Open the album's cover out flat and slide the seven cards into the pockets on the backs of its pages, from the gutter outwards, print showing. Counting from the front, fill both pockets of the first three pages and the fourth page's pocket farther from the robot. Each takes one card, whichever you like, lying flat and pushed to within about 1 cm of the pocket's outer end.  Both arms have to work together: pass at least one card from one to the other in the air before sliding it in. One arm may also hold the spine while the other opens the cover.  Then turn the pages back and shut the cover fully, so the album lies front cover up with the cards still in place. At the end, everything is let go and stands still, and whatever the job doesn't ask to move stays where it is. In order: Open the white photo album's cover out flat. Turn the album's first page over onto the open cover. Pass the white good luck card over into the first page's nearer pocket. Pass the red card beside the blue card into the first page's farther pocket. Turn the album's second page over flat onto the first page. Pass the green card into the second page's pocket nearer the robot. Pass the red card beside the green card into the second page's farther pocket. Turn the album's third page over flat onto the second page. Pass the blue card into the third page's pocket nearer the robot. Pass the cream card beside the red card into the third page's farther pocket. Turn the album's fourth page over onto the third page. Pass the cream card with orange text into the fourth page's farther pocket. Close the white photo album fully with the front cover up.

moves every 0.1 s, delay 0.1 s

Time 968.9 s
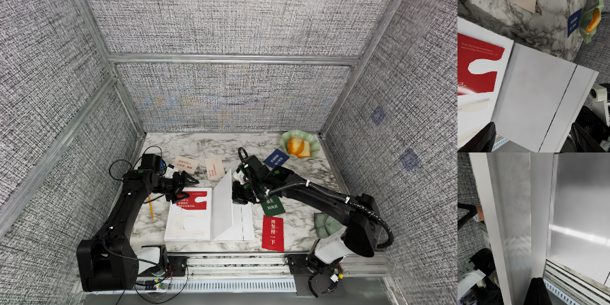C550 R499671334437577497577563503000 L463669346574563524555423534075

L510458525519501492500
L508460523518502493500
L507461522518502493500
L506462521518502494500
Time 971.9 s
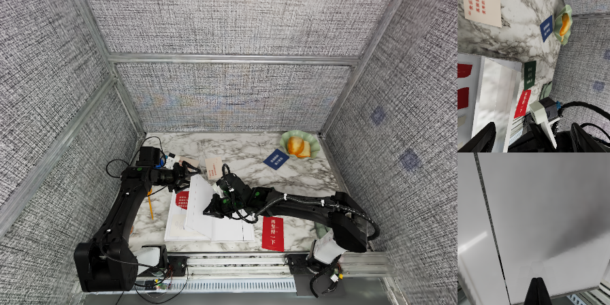C550 R474675324420560498560580500000 L466658353578553532549415520075

R511496499501500499500 L502516502493501518491
R527493498501500496500 L501519501492500519491
R540490498501500494500 L498520500492499518495
R548485498501499494500 L492522498493499515483
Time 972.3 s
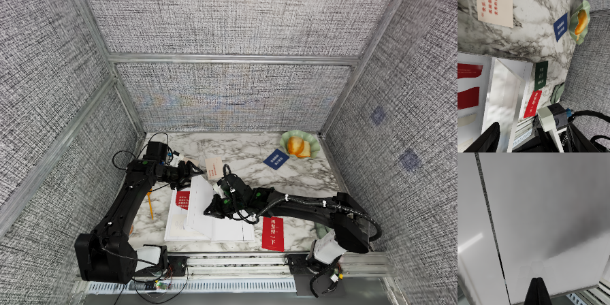C550 R477674324421561498561579500000 L468661354570566528562425523067

R551486500501499493500 L486523497494498513483
R552492498500498491500 L483523497495499511491
R545505498499496488514 L476525496497499507486
R538515499499494487507 L469529496498500502486
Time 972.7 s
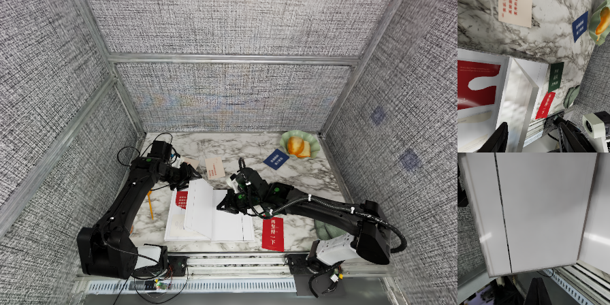C550 R490667326423563502563577500001 L465665354562574525570433525047

R531520501499494487506 L463535495500500496489
R527517501499494488500 L465537492501502489500
R521513501499494490500 L475530492503504487500
R520512502500494491505 L481529494506505484500
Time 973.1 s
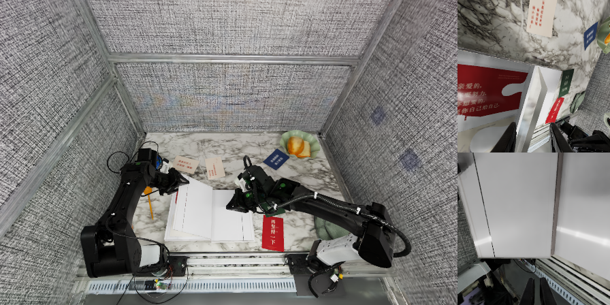C550 R499672328430572501572570502006 L452675353562573528567432529033

R519510504500494492505 L484529495508506483500
R517507503500495493500 L486527496508505483500
R518508504500495492500 L486529496508504483500
R520509505500494491500 L487529496510504482500
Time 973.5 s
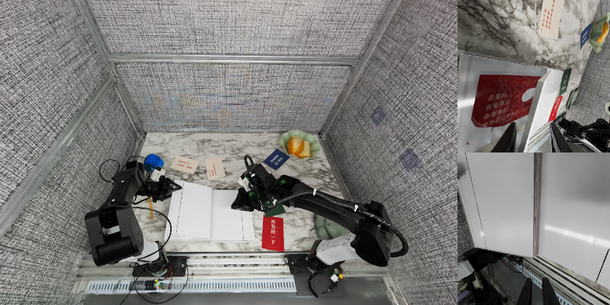C550 R504676330436577500577564504010 L444684353572563529558423526033

R517507504500495493500 L492522496508503485500
R519509505500495492508 L489516495507503488500
R521510505500495491508 L486509495507503490500
R524512508501495489509 L476505494504502492500
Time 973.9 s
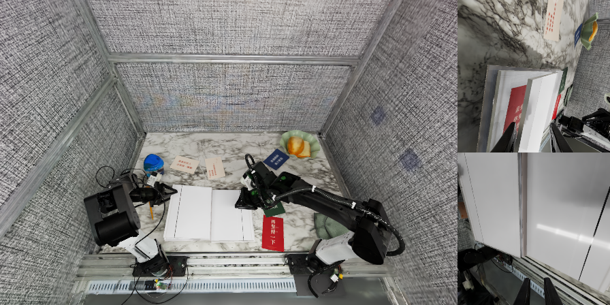C550 R508679332441581498581559507016 L438693353579553531550415519033

R526513510501495489505 L470500495502501493500
R525512508501495489506 L482480494501501495500
R523510507500495490500 L496465491499502495500
R521508505500495491500 L507457489497502495500
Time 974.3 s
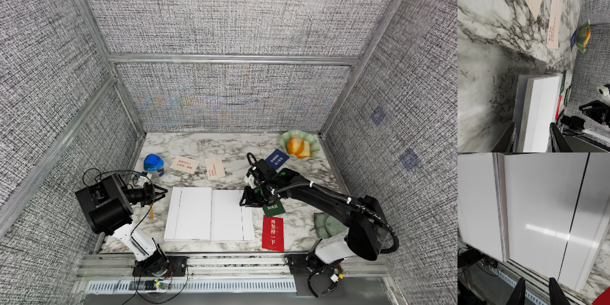C550 R515684337450587498586550510025 L427691354580549535547413515033

R522509506500495491505 L522459490496502495500
R523510506500496490505 L535463492496502494500
R520508504500496491500 L535474493495501493500
R518507504500496492505 L539482496494499492500
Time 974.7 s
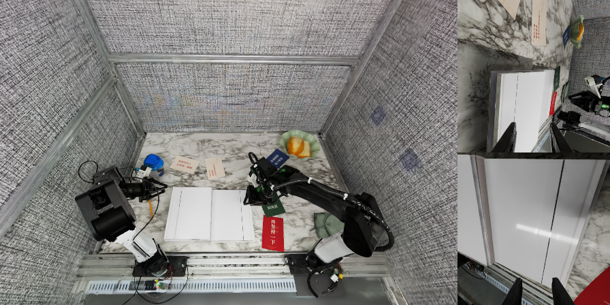C550 R519687339456590498589544512029 L431682354580550533550414510033

R518507504499496492505 L542489498493497491500
R519507505499497492500 L547492500494497492500
R520508505499497491500 L549492504495498492500
R521508504499496491500 L546494507496496492500
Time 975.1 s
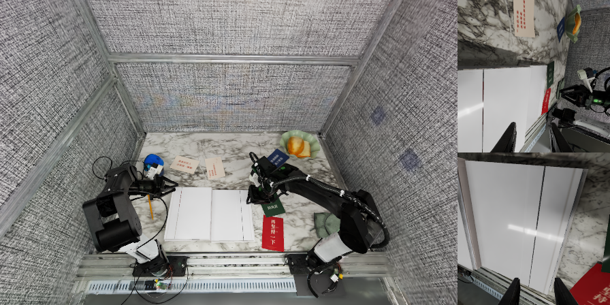C550 R523689342462592499591538514033 L444678354582549529549413510033

R521508504499496491500 L544496509496496492500
R521508505499496491508 L544499509496496492500
R521508504499496491508 L544499511497496493500
R520508504499496491505 L543501511498496494500
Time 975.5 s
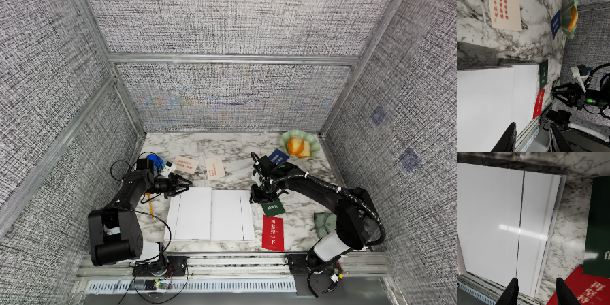C550 R528692344468595499593532517038 L459678355584547527546412511033

R521508504499496491505 L542502512498496495500
R521508504498497491500 L541504513499496496500
R521508504498497491500 L540505514499496497500
R521507504498497491500 L541506514500495497495
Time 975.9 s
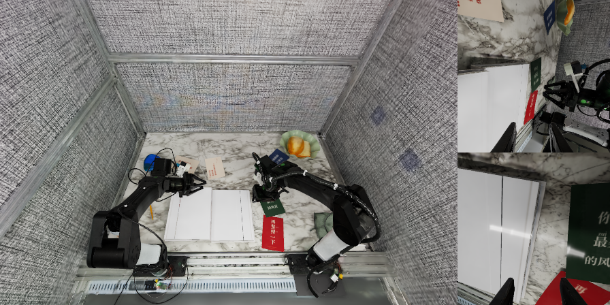C550 R533696347476597500595524519044 L476678357586544525543410511033

R521507504498496491500 L541508514500495497495
R521507504498496491500 L540512514499495497500
R522508504498497491508 L539513514499495497500
R522508503498497491508 L539514514500495497500
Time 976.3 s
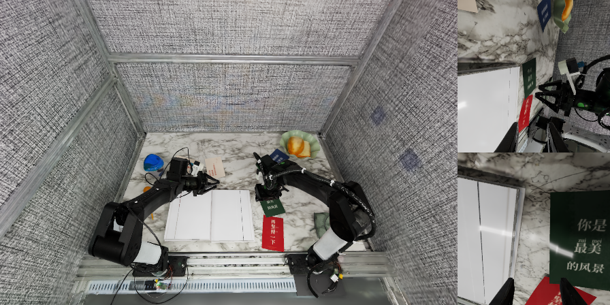C550 R537698350482598500596518521046 L488680359587543524542410511029

R521508503498497491505 L539514513500496497500
R521508502498496491505 L539515513501496497500
R521509503498496491500 L539515514501496497500
R521508503498497491500 L537510515503496497500
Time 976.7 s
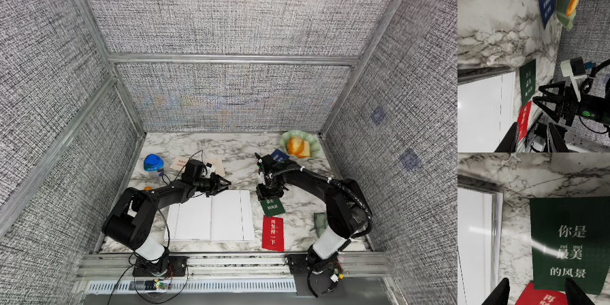C550 R542701352489599501597510523056 L503688360587544522542410513029

R517506501497497493500 L527502515504496496500
R515505500497498494500 L523498514504496496500
R514504500498498494500 L520499513504497496500
R513504500498498495500 L521501510503498497500
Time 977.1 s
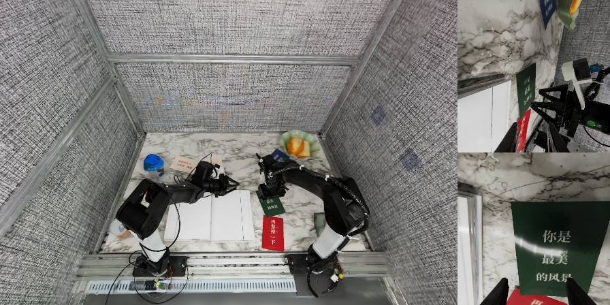C550 R545703354494600502597505524056 L511690363588542524540409512029

R512504499497498495500 L519503508502498497500
R512504498497498496500 L515502507502498498500
R511503497497498496500 L513501507502497498500
R510502497497499496500 L511500506501498498500
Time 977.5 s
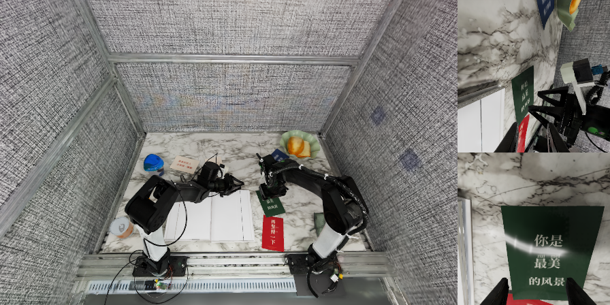C550 R547704355496600503597503525056 L515692364588542524540409511029

R510503496496499496500 L511501505501498498500
R510503495496499496500 L511502505501498498500
R510503496496499496500 L510502504501498498500
R509502495496499497500 L507501504
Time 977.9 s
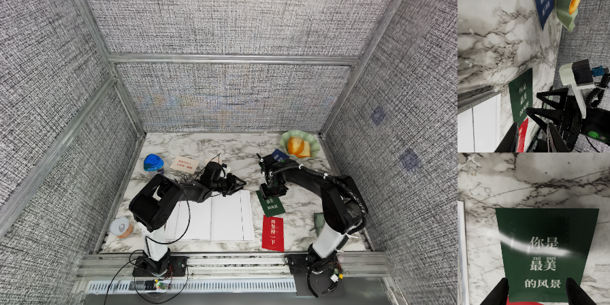C550 R548705356498600503597501526056 L518693365588541524540409511029

R508502495496499497500 L505499504501498498500
R507501495496499498500 L504499504501498498500
R506501494496499498500 L503499503
R506501494496499498500 L503500502
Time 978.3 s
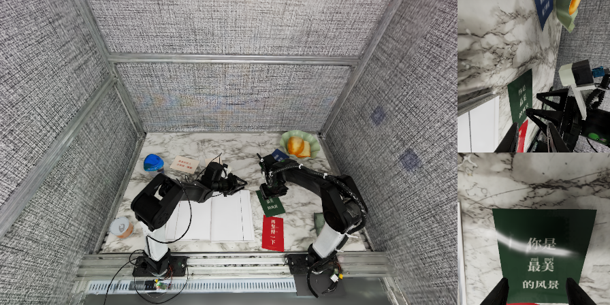C550 R548705356499600503597501526056 L519693365588541524540409510029

R506501494496500498500 L503500502
R505500495497500498500 L502500501
R504500496497500498500
R503499497
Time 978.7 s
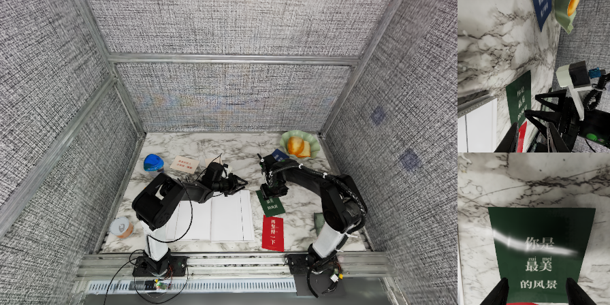C550 R549706355500600501596500526056 L520693366588540526538408510029

R502499498
L500502499
L499503498
L499503498
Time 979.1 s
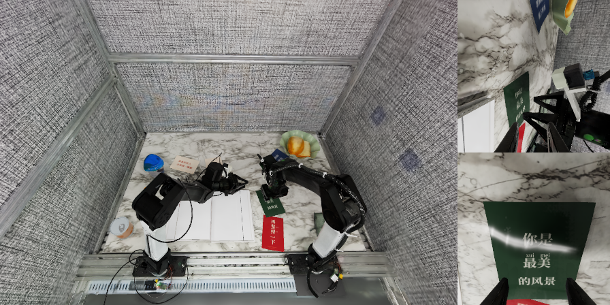C550 R550706355501600500596499526056 L520692366588539526538408510029

L499502498
L499502499
L499502499
L499502499
L499502499
L499502499
L499502499
R499505501 L499502499
R500510502 L499502499
R500515502 L499502499
R500520500 L499502499
R502522497
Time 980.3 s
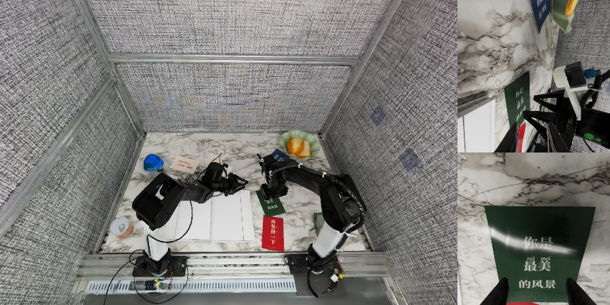C550 R549706356500600501596500526056 L520693366588539526538408510029

R502522497
R504521494498501499500
R505522490496501498500
R505518490496501498500
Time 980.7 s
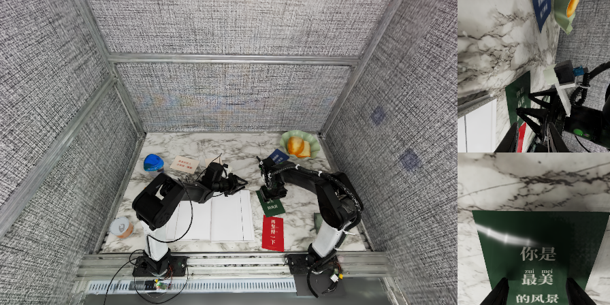C550 R550711355501600500596499527056 L519693366588540526538408511029

R504514492497501499500
R512512499497501499500
R519512504496500499500
R526512509497500499500
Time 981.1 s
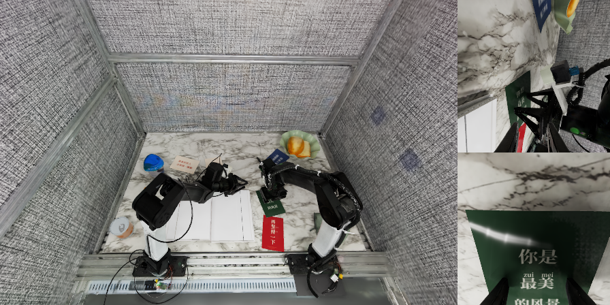C550 R551712356500600500597500526056 L519693366588540526538408511029

R528512512497499498500
R527511512497498498500
R525511513497497498500
R525511512497497498500
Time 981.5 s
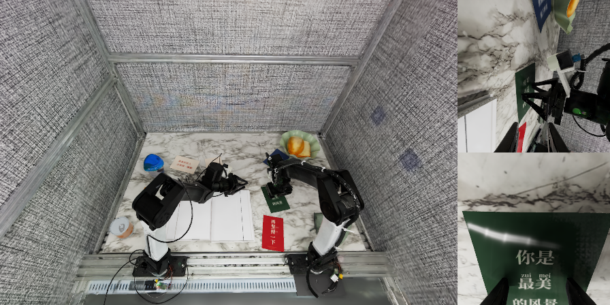C550 R559712362500600500597500524056 L519693366588540526538408511029

R525511512497496499500
R524511511497496499500
R524511511496497499500
R520511508496497499500
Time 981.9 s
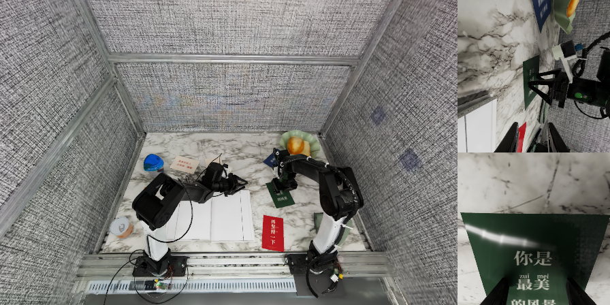C550 R566712368500600501597500525056 L519693366588540526538408511029

R517511506496497499500
R510511500496497499500 L508503502
R506511496496497499500 L516506504
R503511494496498499500 L523508506
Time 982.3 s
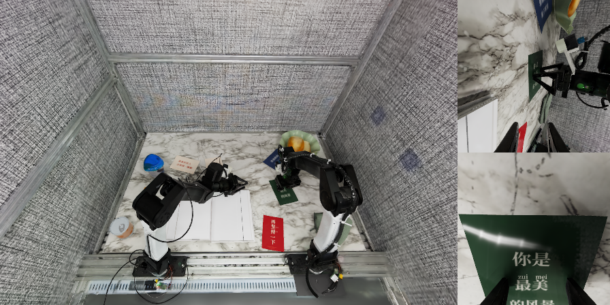C550 R570712372500600501597500526056 L520695366588541525539409511029

R502511494496499499500 L528502511502500498500
R500502496498499499500 L529495515504498496500
R498494498500499500500 L528493517504497496500
R498486498 L527494516504497496500
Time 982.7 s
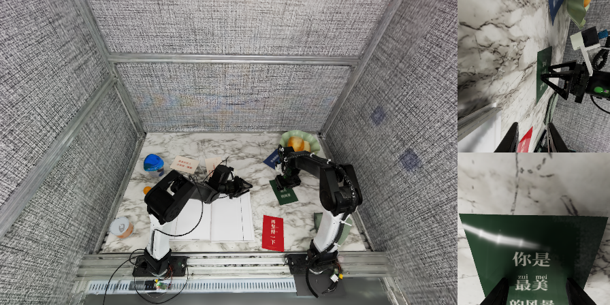C550 R570712372500600500596500527056 L527701366588543522541410512029

R498481498 L526494515503497497500
R498480499 L521493514503497497500
R497482499502500500520 L518492513503497497500
R496485498502500500520 L516492512502497497500
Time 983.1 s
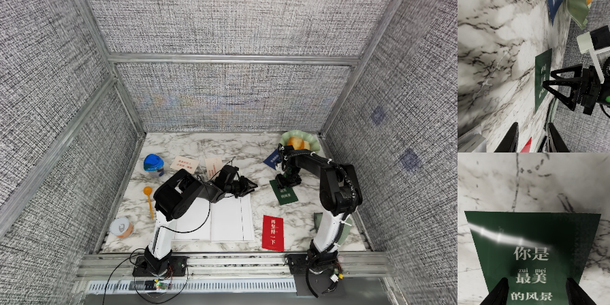C550 R570710371501600499596500527060 L533703368588542522541409511029

R495487498502500500511 L516492512502497497500
R494488499 L515492511502497497500
R493488500 L514492511502497497500
R491486500503500500517 L511491510502497497500
